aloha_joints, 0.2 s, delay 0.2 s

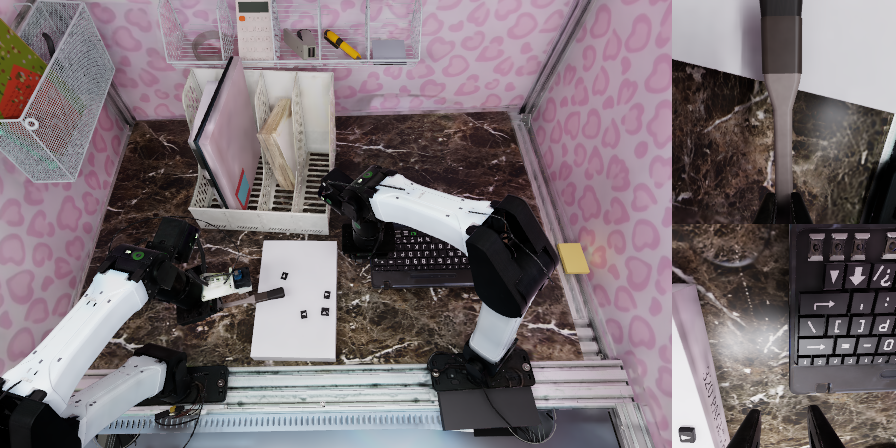R joints 43 101 75 -65 2 46, 228 -94 92, -1 -4 -100, -4 -100 4, 29. L joints -17 56 38 -64 15 61, 137 217 91, 4 -28 -96, -98 -19 1, 10. Camera -137 -27 875, 50 0 -87, -4 -100 -2
[-0.293, 0.983, 0.662, -1.115, 0.253, 1.066, 0.10, 0.755, 1.758, 1.306, -1.141, 0.031, 0.796, 0.31]

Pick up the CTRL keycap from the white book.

[-0.293, 0.983, 0.662, -1.115, 0.253, 1.066, 0.00, 0.990, 1.743, 1.319, -1.150, 0.009, 1.095, 0.32]
